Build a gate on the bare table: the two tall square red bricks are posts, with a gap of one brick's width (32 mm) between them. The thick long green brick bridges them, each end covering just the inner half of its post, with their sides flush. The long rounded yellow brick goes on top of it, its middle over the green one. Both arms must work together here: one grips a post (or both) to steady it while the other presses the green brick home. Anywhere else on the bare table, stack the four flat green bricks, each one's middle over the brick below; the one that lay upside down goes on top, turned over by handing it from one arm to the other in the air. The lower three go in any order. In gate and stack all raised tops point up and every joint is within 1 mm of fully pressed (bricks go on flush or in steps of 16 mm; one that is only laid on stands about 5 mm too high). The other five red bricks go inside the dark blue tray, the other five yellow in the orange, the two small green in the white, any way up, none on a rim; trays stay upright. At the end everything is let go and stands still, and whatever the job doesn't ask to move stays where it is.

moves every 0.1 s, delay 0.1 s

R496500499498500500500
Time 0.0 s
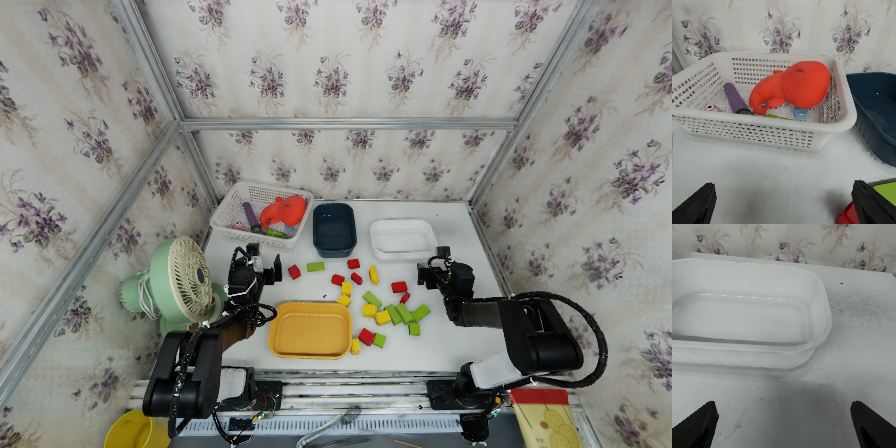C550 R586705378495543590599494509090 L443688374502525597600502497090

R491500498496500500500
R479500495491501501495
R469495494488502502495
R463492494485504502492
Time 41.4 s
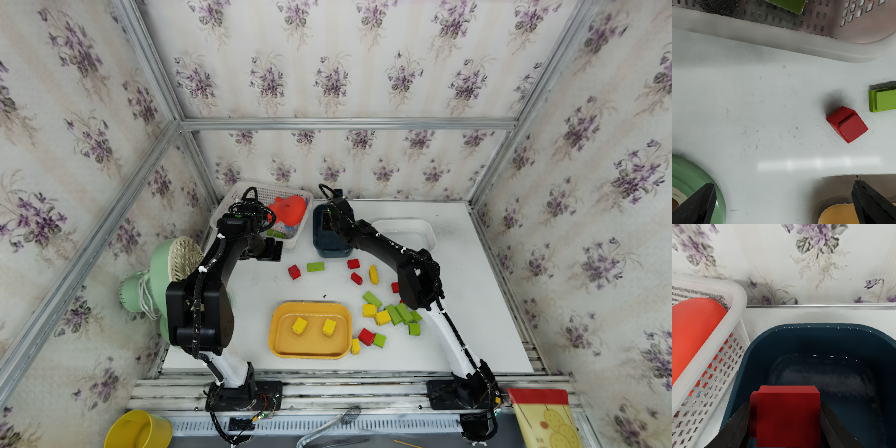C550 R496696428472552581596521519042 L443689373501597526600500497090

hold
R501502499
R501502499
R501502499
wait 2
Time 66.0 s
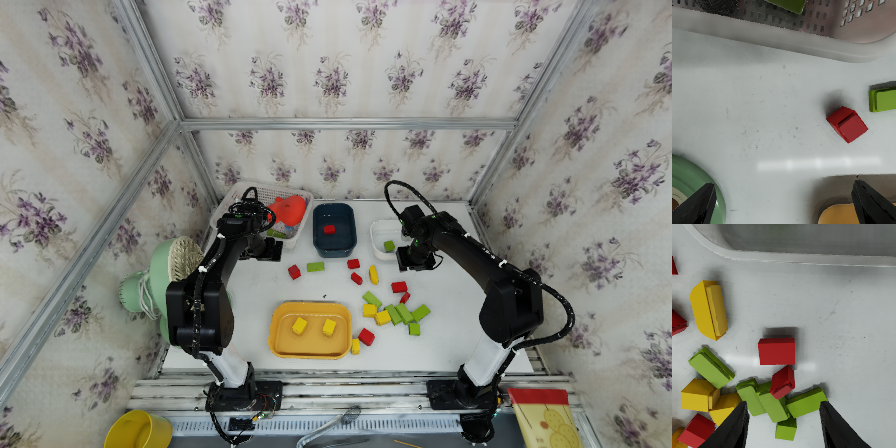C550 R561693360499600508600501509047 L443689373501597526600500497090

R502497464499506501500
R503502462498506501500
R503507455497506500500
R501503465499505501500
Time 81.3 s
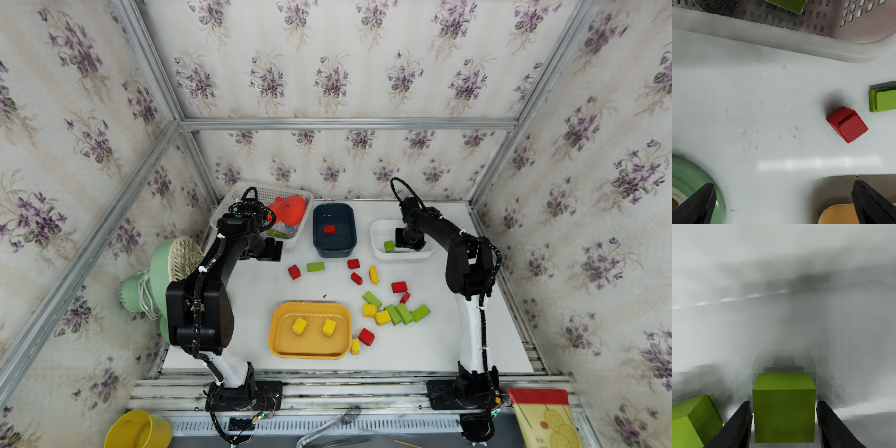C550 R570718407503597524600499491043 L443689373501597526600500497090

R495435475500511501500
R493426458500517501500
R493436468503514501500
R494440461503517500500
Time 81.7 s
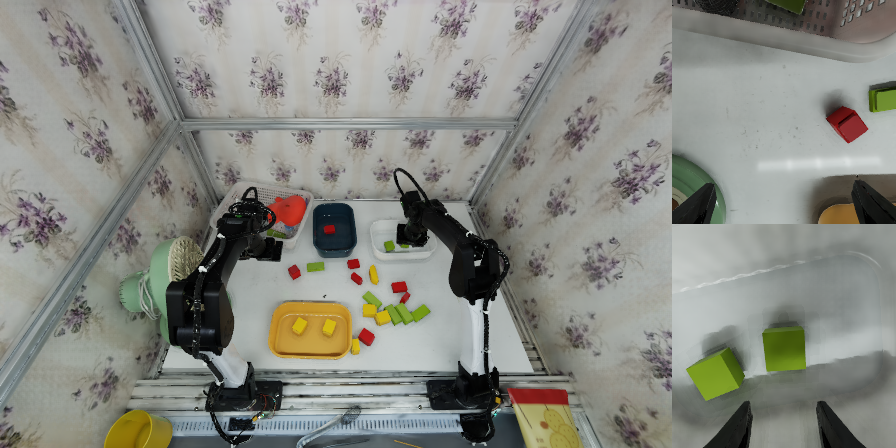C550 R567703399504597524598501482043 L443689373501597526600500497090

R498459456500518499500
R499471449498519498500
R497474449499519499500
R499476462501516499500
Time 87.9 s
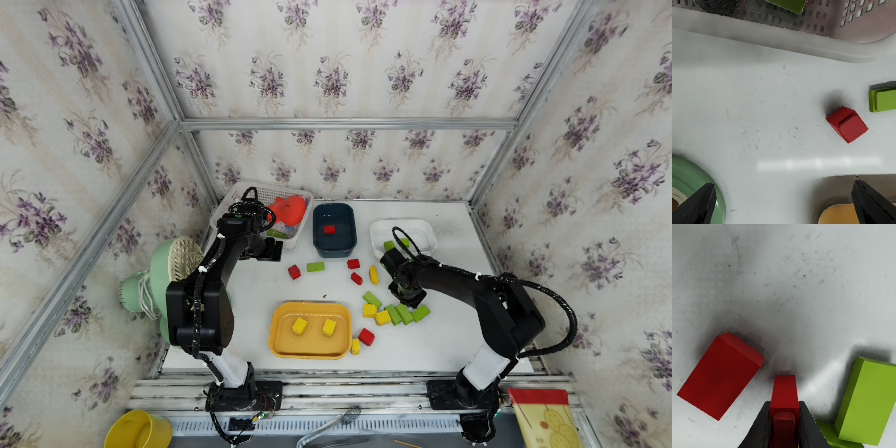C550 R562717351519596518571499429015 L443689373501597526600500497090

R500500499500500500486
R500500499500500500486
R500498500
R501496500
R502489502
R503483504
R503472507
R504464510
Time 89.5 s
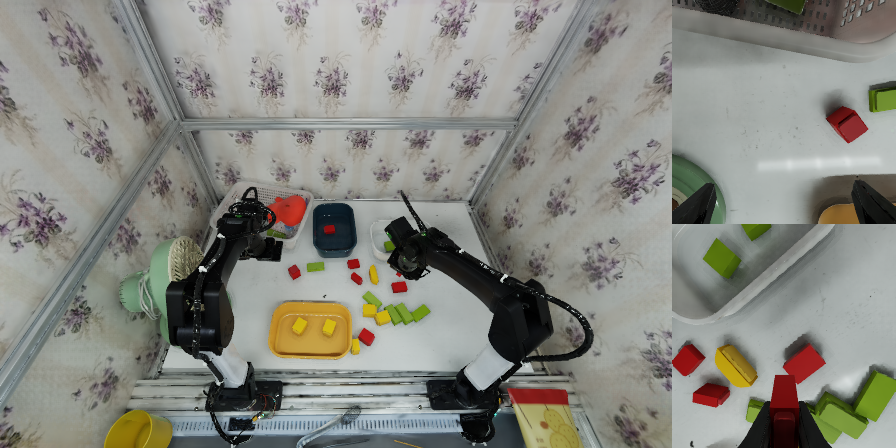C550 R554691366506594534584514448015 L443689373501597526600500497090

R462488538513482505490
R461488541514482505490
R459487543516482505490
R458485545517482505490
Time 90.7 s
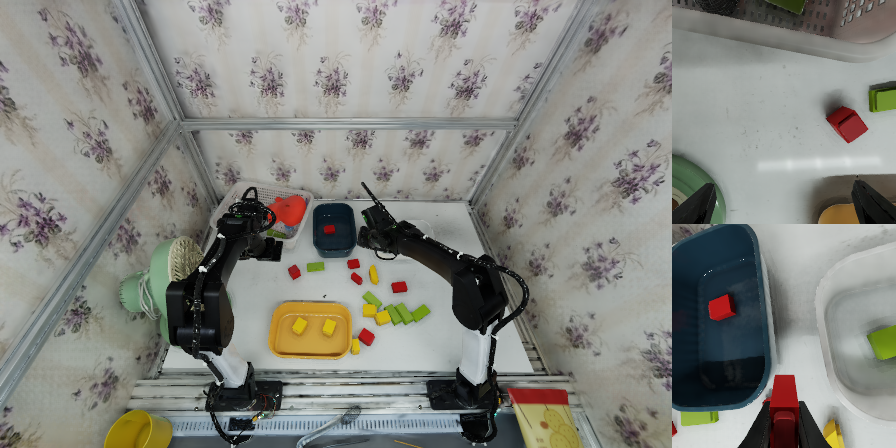C550 R526693398481578559597526497015 L443689373501597526600500497090

R456479544522485504490
R456479544523485504490
R455480544523486503490
R455480543524486503490
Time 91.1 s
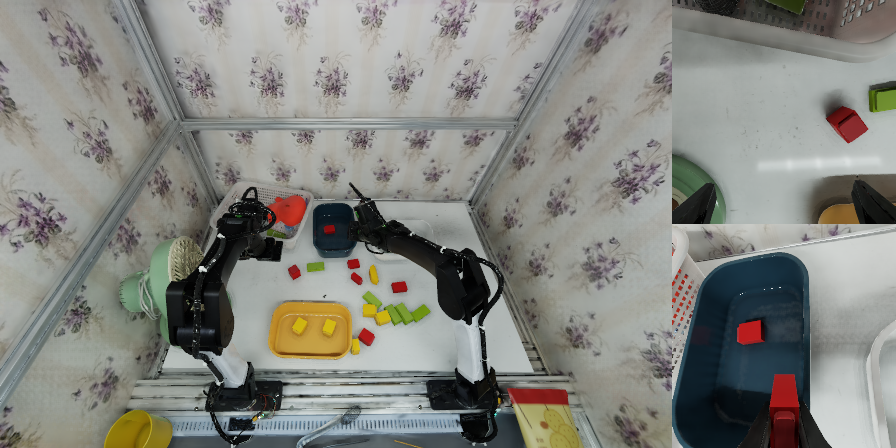C550 R517695409473569567596525513015 L443689373501597526600500497090

R456480542524487503490
R457481542524487502490
R458480541524488502490
R460480539524488502490
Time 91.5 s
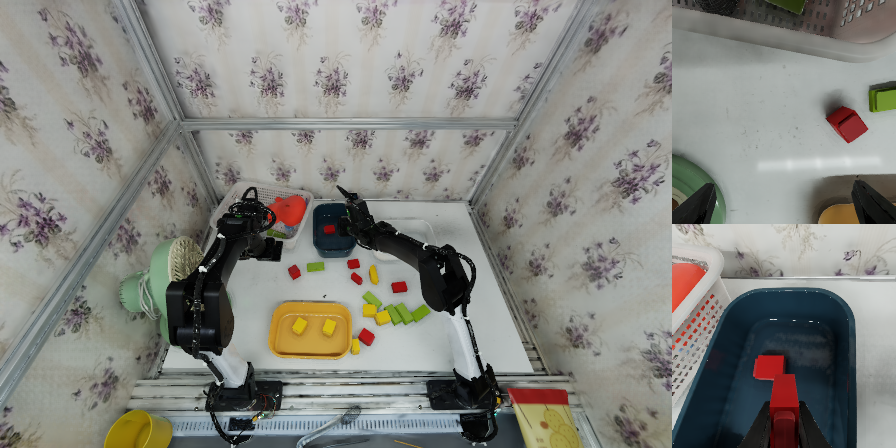C550 R507697421467558574594520527015 L443689373501597526600500497090

R468479528520491503490
R472478524518492503490
R474477521517493503490
R474476521516493503490
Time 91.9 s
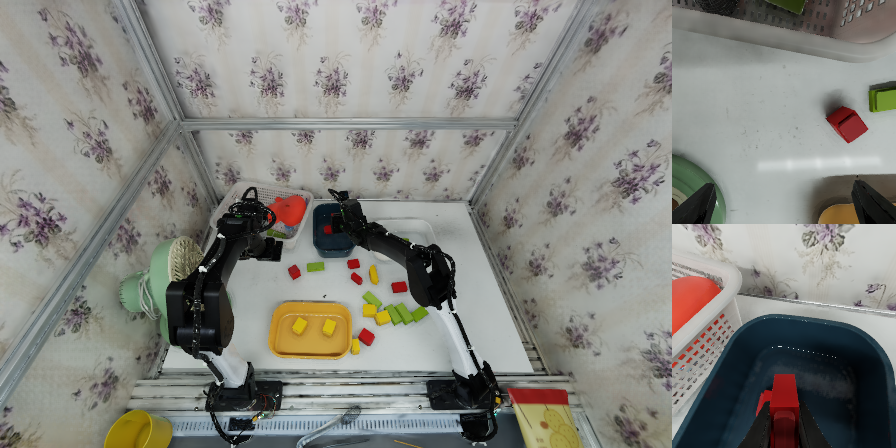C550 R501698429463550578593514535015 L443689373501597526600500497090

R476479517514494503490
R479482514513495503490
R481482511511495503490
R484482508510496503490
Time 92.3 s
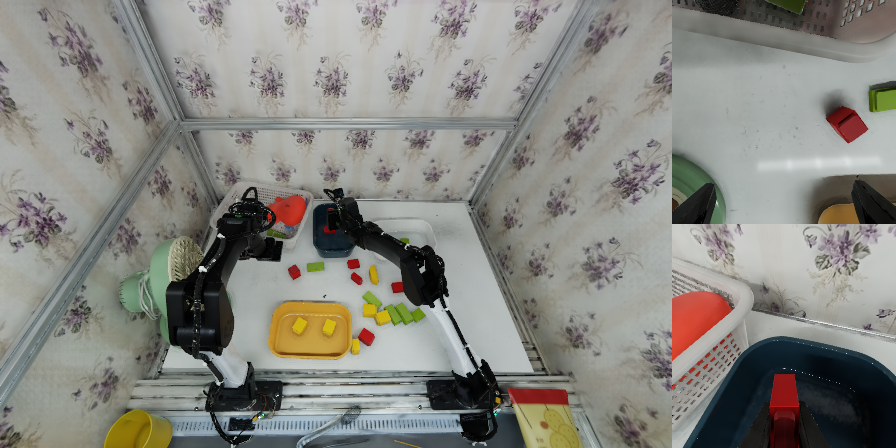C550 R497698433461545580592511539015 L443689373501597526600500497090

R484481509510496504490
R484481509510496504490
R483481510510496504490
R484483508510496504490
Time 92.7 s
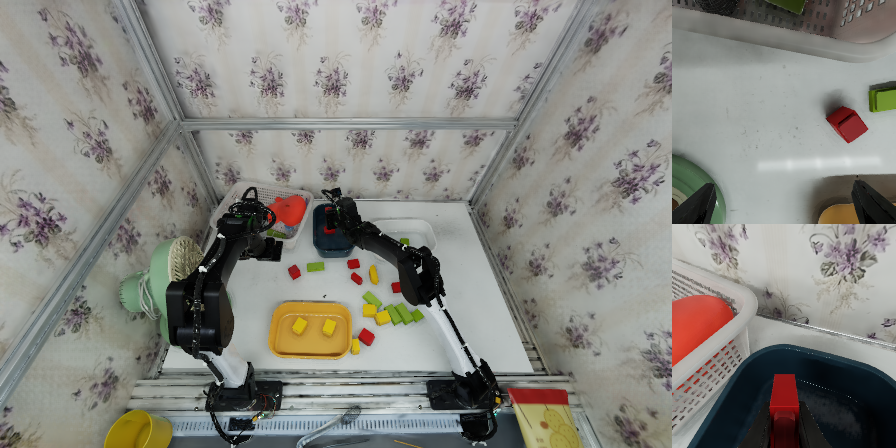C550 R495698435460542581591509540015 L443689373501597526600500497090

R486483506509496504490
R487482504508497504490
R488480504507497504490
R489479503507497504490
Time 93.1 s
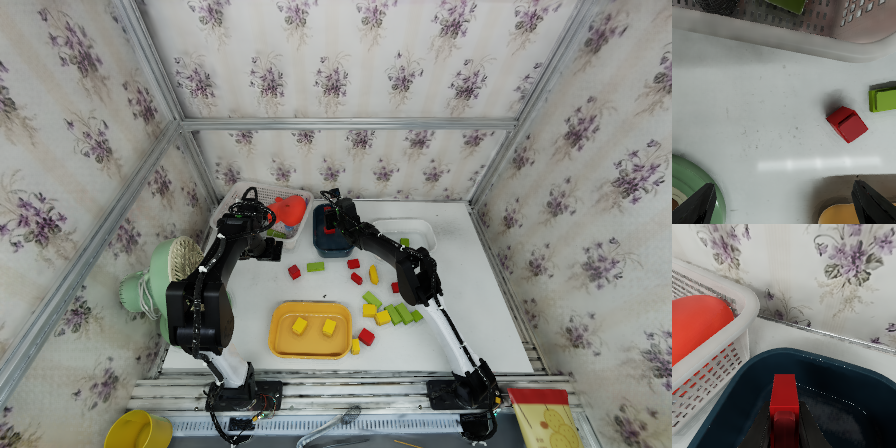C550 R494699436459541581591508541015 L443689373501597526600500497090

R489480503507497504490
R490483502506497504490
R491484502506498504490
R493488501504499503490
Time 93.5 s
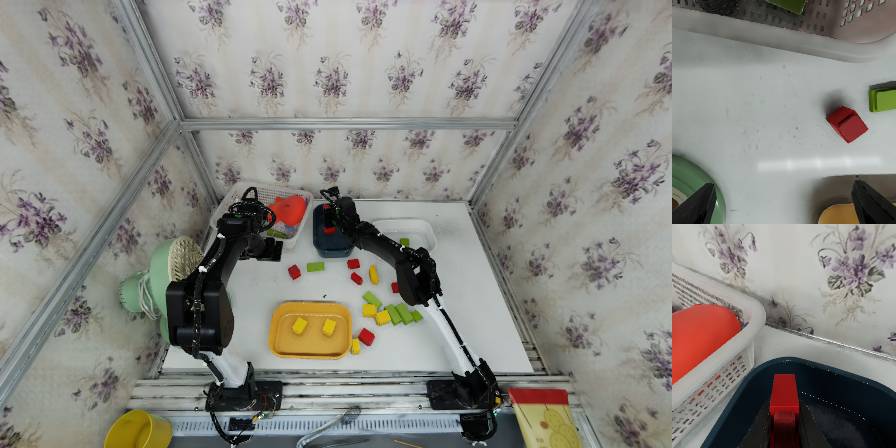C550 R493696436457537582590508543015 L443689373501597526600500497090

R496494501
R499498501
R501502501
R502503500
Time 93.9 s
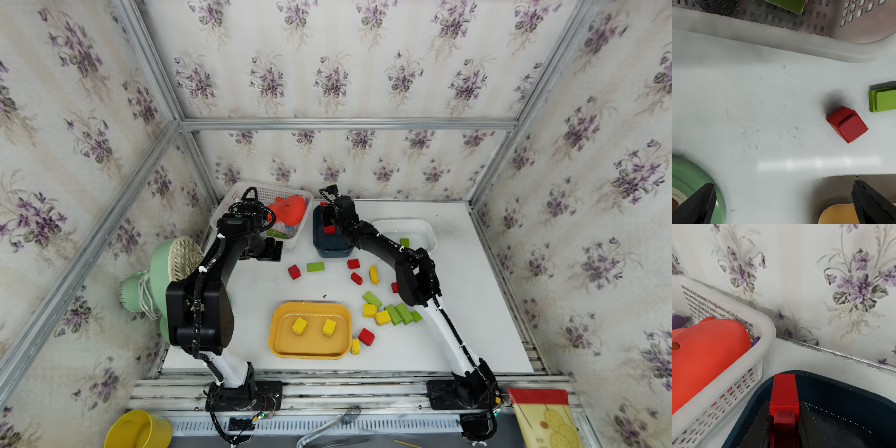C550 R491693436455534583589509544015 L443689373501597526600500497090

R502503500
R502503500
R502503500
R502503500
R502503500
R502503500
R502503500
R502513501496500498490
R503525501493500496490
R502533501493500495490
R501533500494500496490
R501527500496500497490
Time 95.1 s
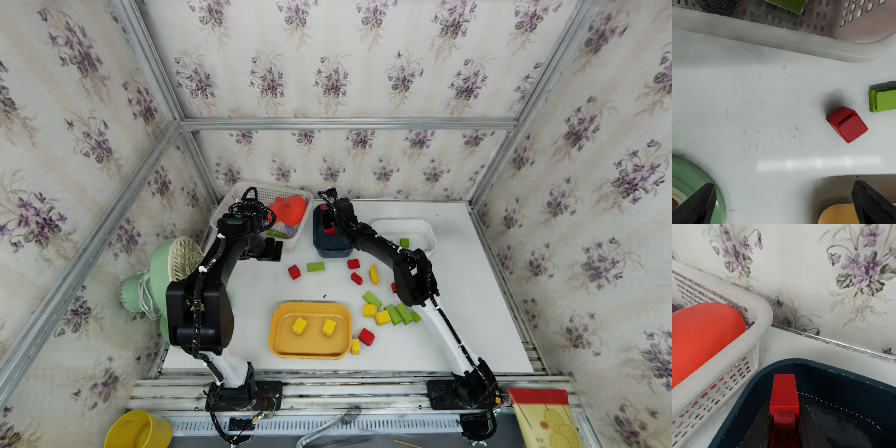C550 R491702436457540581589508544015 L443689373501597526600500497090

R501517501
R501510501499500499490
R501507502
R501507502
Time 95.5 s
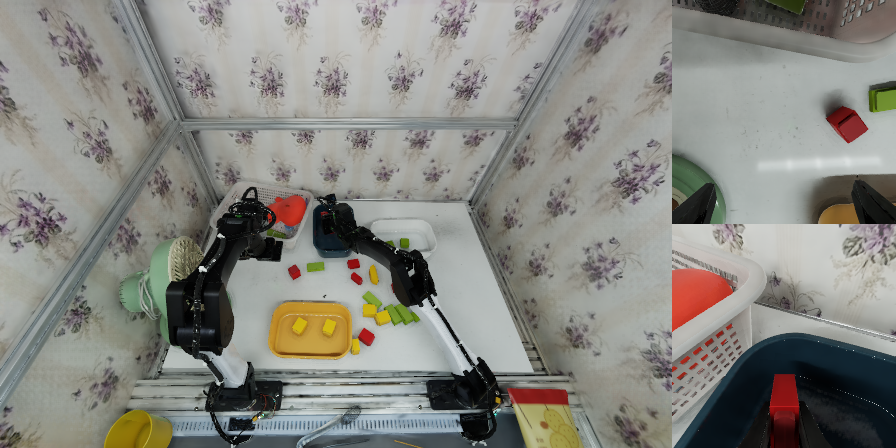C550 R491707436457543580590508544015 L443689373501597526600500497090

R501508502
R501508502
R501508502
R501507502
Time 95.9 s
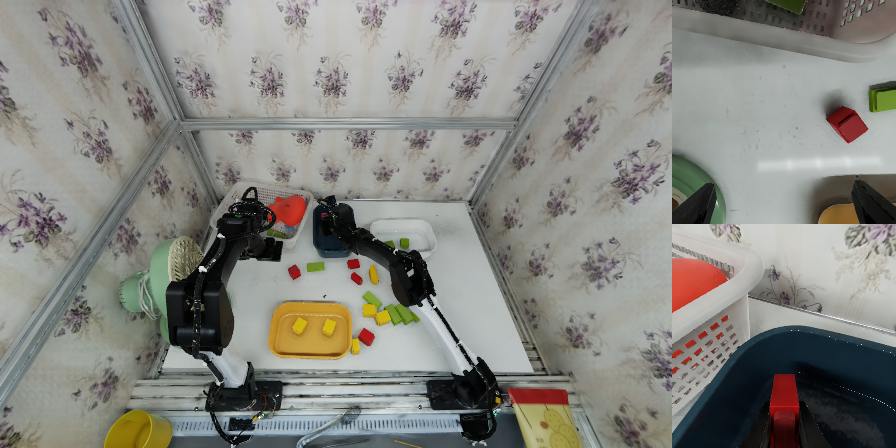C550 R491709436457543580590508544015 L443689373501597526600500497090

R502507501
R502505501
R502504501
R502503501
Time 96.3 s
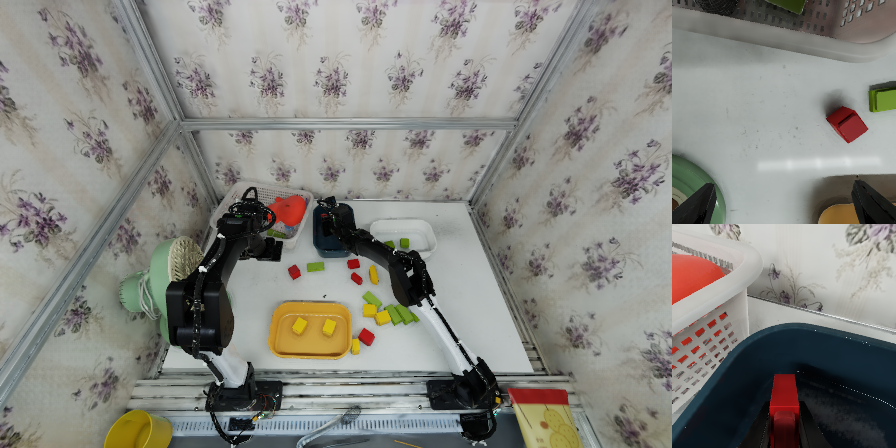C550 R491710436457543580590508544015 L443689373501597526600500497090

R502503501
R502503501
R501503501
hold
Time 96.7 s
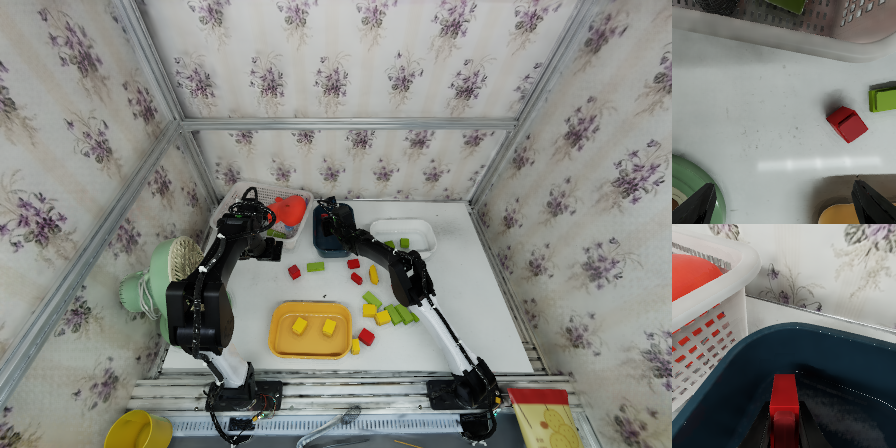C550 R492711436458542580590508543015 L443689373501597526600500497090

hold
hold
R499497500
R499497500
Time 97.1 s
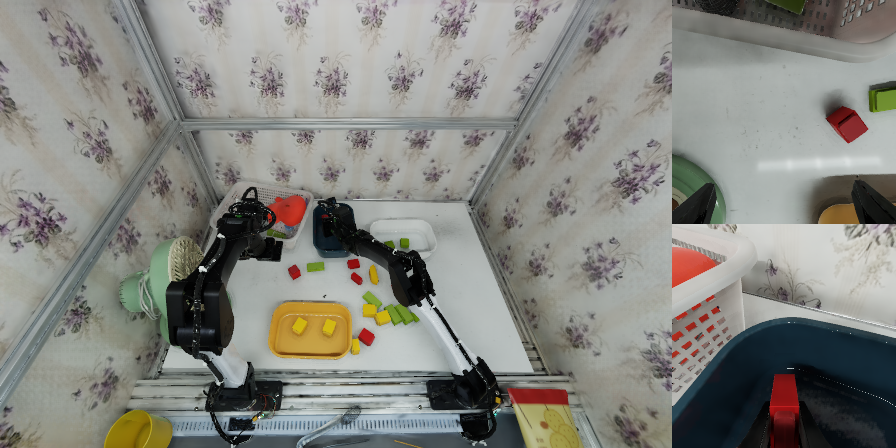C550 R492712436458543580590507544015 L443689373501597526600500497090

R499497500
R499497500500500501514
R499497500500500501512
R499497500500500501511
R500497500
R500497500
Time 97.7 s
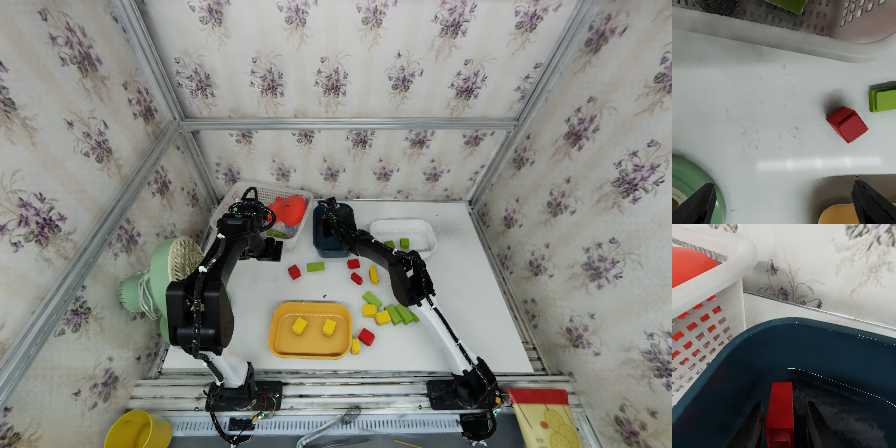C550 R492712436457543580590507544026 L443689373501597526600500497090

R500497500
R500493500
R500489501
R500477498499500499500
R500464496498500498500
R504453484494497493500
R508444472490495489500
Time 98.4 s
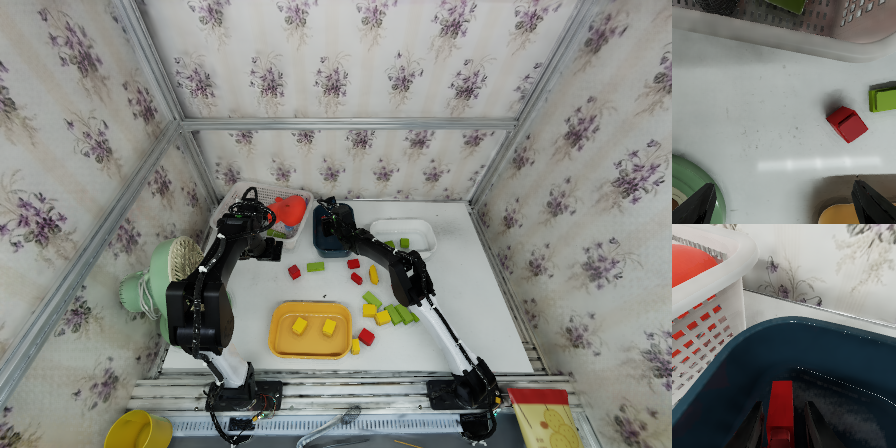C550 R492711435459547578590507544026 L443689373501597526600500497090

R513443461489493487500
R515448455488492486500
R514466455488492486500
R515488452486491485500
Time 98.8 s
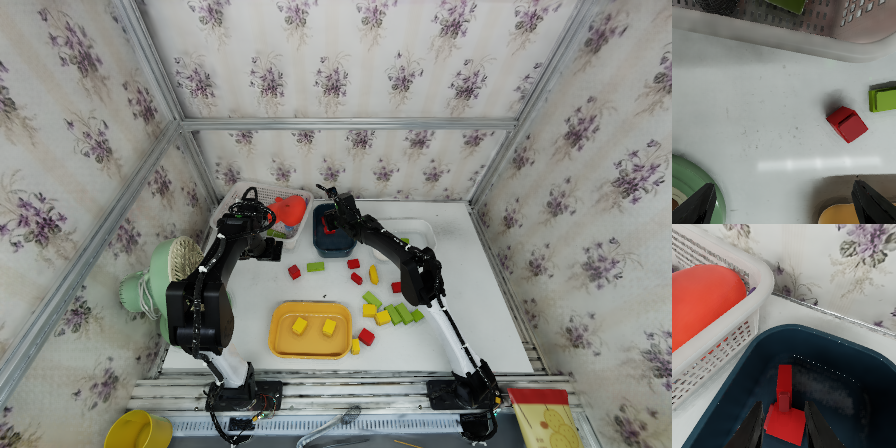C550 R496693427460558571588502548026 L443689373501597526600500497090

R518504447484490483500
R520507446483491483500
R521497446485491485500
R520489446487491487500
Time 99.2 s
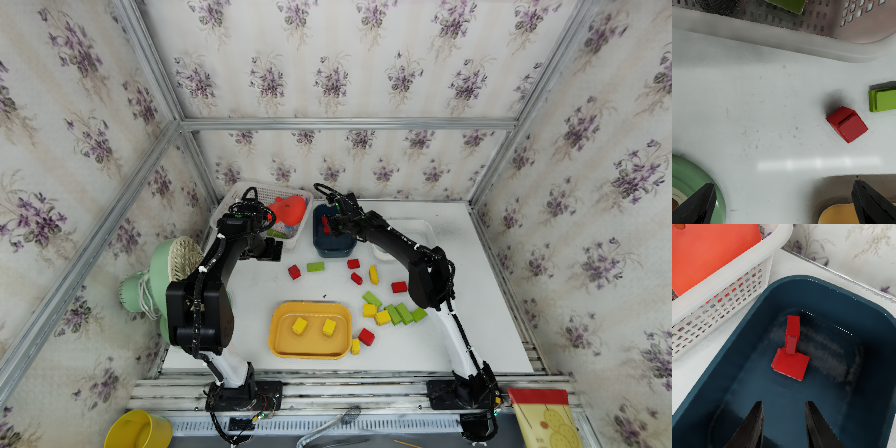C550 R501698414465574557584498554026 L443689373501597526600500497090

R522487445488490488500
R517488457491492491500
R518492457490492491506
R520496454489492490506
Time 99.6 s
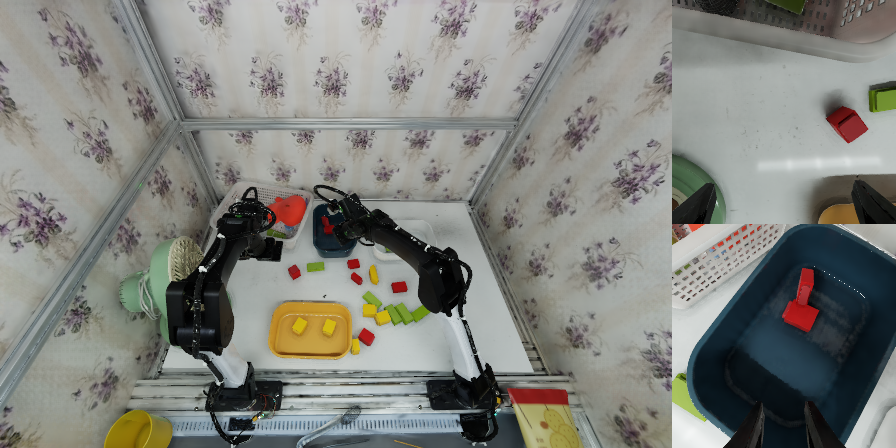C550 R506696402468582548580496560029 L443689373501597526600500497090

R523498447487491489500
R519494454490492491500
R519495455491493492500
R521500455490493492500
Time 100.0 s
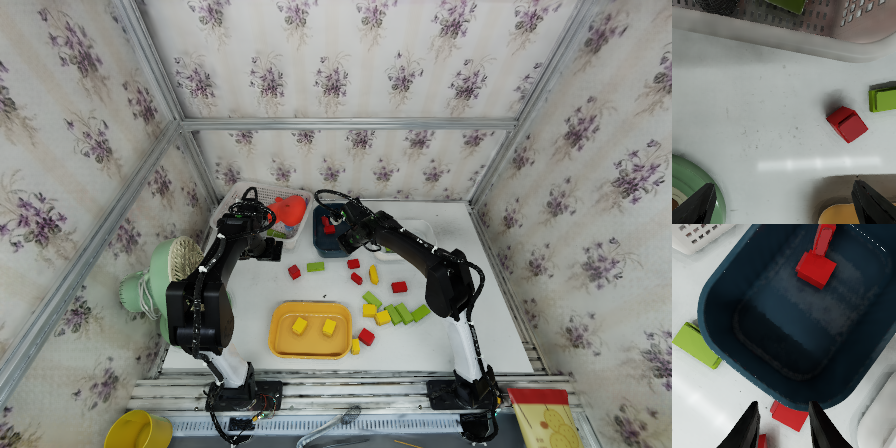C550 R511697391472589537576496565032 L443689373501597526600500497090

R524506451489492491500
R520503458491493493500
R518504462492494494500
R514503468494494495500
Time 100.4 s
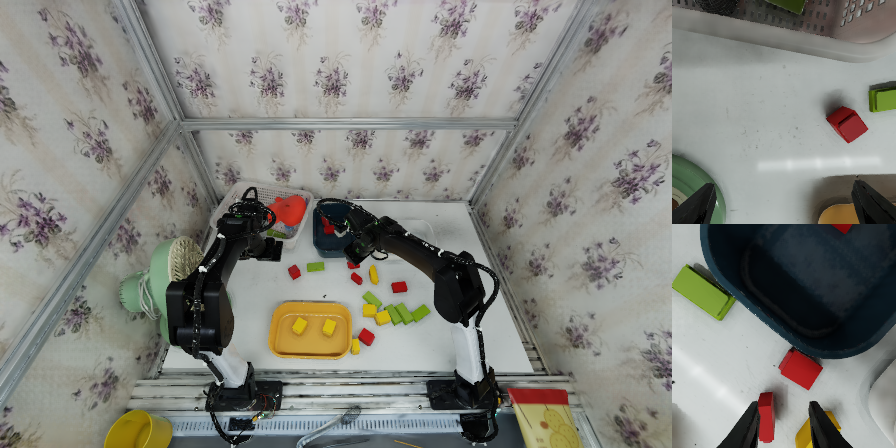C550 R517702381477594527572497569032 L443689373501597526600500497090

R513504470494495496500
R512503473495495496500
R510500476496496497500
R508497479497496498500
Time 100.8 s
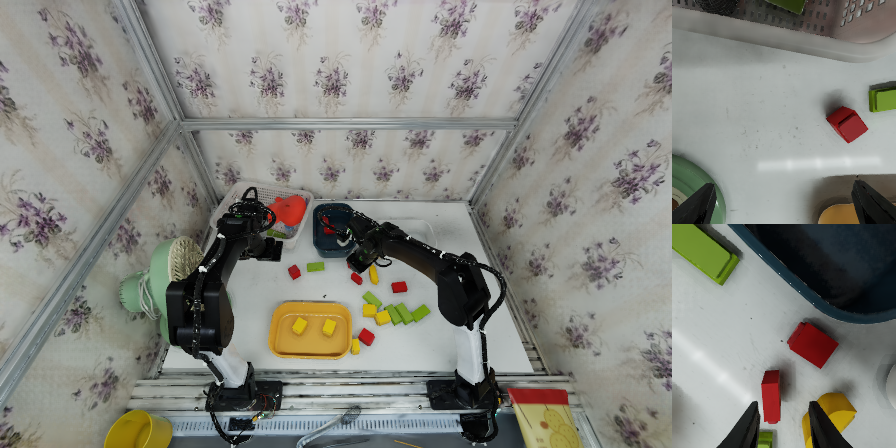C550 R520706375481596522571498571032 L443689373501597526600500497090

R506494484498496499500
R505493485498497499500
R505494486498497499500
R506496485498497499500
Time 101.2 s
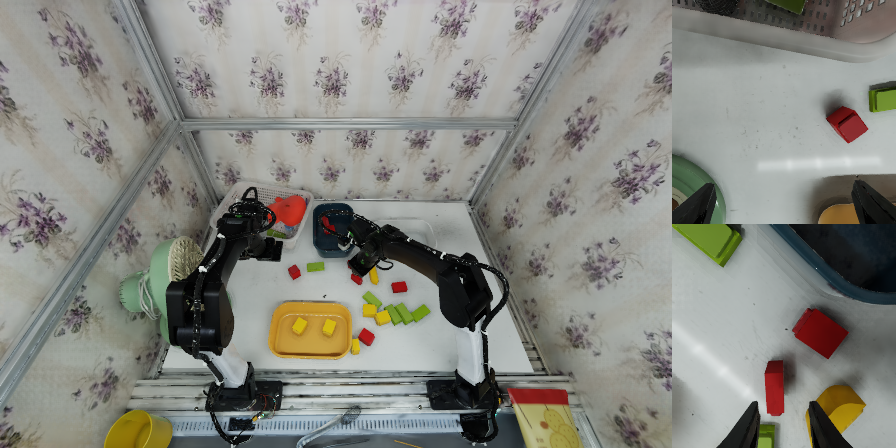C550 R521707373481596520570499572032 L443689373501597526600500497090

R506497484498497499500
R506496485498497499500
R504493488
R503491490
